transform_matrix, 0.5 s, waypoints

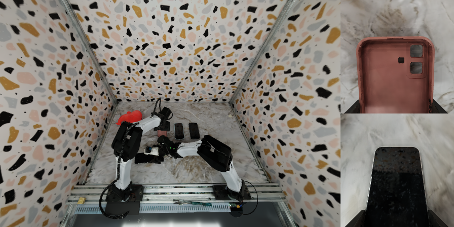R 206 184 13, -9 80 -59, 99 10 -1, 71. L 417 108 45, 34 0 -94, 2 -100 1, 74. Camera -54 61 794, 64 -2 -77, -1 -100 1
right matrix: -0.050 0.995 -0.086 0.206 0.589 0.099 0.802 0.184 0.807 -0.010 -0.591 0.013; gripper: 0.071
left matrix: 0.942 0.023 0.336 0.417 0.025 -1.000 -0.001 0.108 0.336 0.009 -0.942 0.045; gripper: 0.074

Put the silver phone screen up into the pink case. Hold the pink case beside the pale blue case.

right matrix: -0.043 0.996 -0.076 0.207 0.590 0.087 0.802 0.183 0.806 -0.011 -0.592 0.049; gripper: 0.056
left matrix: 0.944 -0.003 0.329 0.417 -0.004 -1.000 0.000 0.096 0.329 -0.001 -0.944 0.021; gripper: 0.056
